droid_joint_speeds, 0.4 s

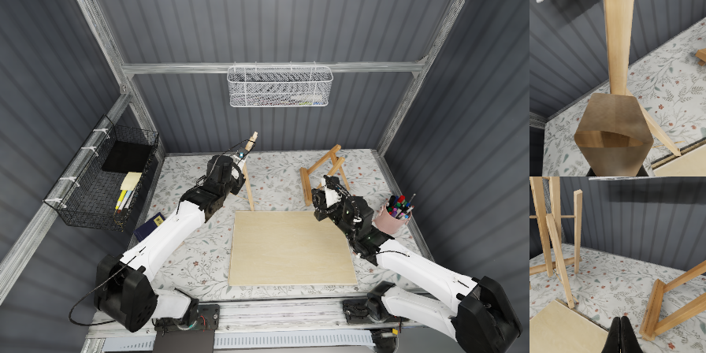R joints 30 60 30 19 5 2, 322 -126 235, 88 43 -20, 44 -90 -4, 0. L joints -27 78 66 -16 -15 19, 403 151 270, 87 -16 -47, -37 -84 -40, 11. Camera -130 55 876, 64 -1 -77, -3 -100 -1

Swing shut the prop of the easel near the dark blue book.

[0.24, 0.49, 0.04, 0.66, 0.00, -0.07, 1.00, 0.14, -0.02, 0.01, -0.04, 0.47, 0.18, 0.99]
